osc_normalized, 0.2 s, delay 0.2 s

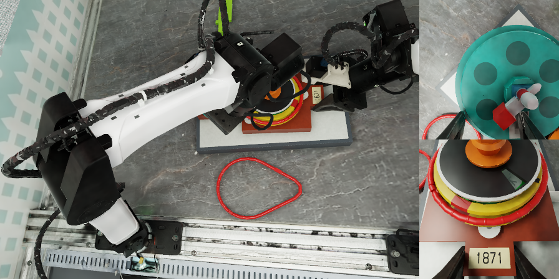R 317 -86 50, -3 71 -71, 100 3 -1, 50. L 265 101 107, 24 29 -93, 75 -66 -1, 57. Camera -1 3 712, 31 21 -93, 7 -98 -20

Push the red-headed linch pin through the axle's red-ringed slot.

[0.000, 0.002, 0.001, 0.000, 0.005, -0.006, 0.80, 0.016, -0.021, 0.000, -0.007, -0.004, 0.079, -0.25]
